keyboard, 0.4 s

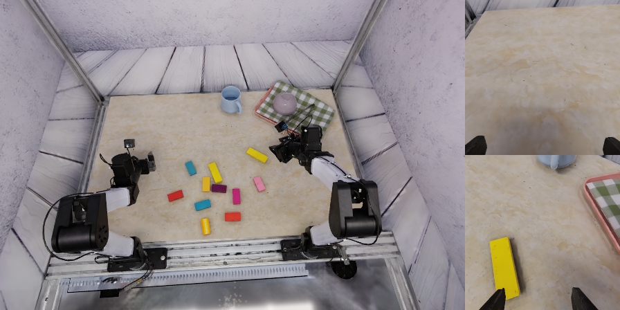R 177 855 510, -50 63 60, 76 -2 65, 53. L -375 883 478, -12 47 88, 99 8 9, 90. Camera 955, 0 88 48, 100 0 0

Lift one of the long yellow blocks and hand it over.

R> a17 f18 s4 k2 q8 l3 x1
